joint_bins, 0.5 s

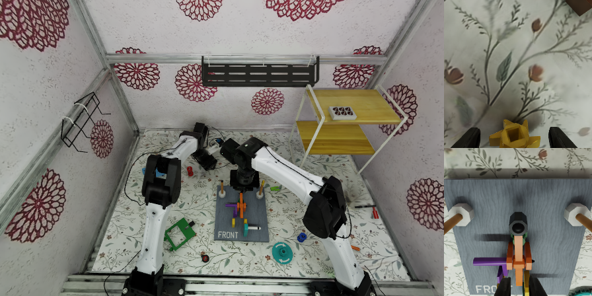R joints 44 130 124 -83 -1 46, 317 10 123, 2 1 -100, -3 -100 -2, 19. L joints -12 140 115 -50 12 36, 510 156 26, 20 -26 -94, -78 -63 1, 57. Camera -74 76 833, 65 2 -76, 2 -100 -1

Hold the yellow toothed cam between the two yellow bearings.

128 128 128 128 128 128 49 128 128 128 128 128 128 40
